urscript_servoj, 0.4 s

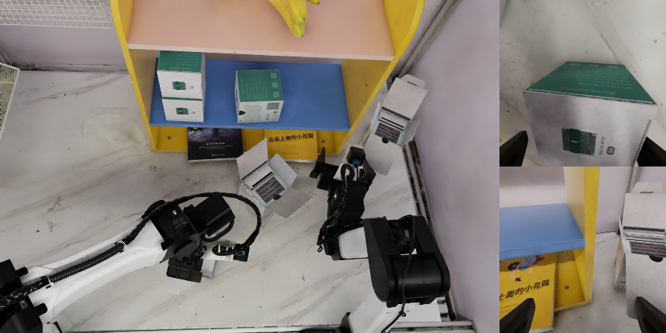R joints 2 104 25 68 16 5, 422 -325 102, 96 -23 -19, -24 -97 -2, 94. L joints -55 97 75 -59 -4 48, 203 28 104, 15 -9 -98, -96 22 -17, 94. Camera -4 -15 950, 42 -8 -90, -3 -100 8
servoj([0.0424, 1.8220, 0.4394, 1.1949, 0.2725, 0.0820]) # right
rq_move(0) # right
servoj([-0.9590, 1.7014, 1.3067, -1.0304, -0.0676, 0.8399]) # left
rq_move(1) # left

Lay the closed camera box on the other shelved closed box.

servoj([-0.9122, 1.8308, 1.3778, -1.0807, 0.0501, 0.8926]) # left
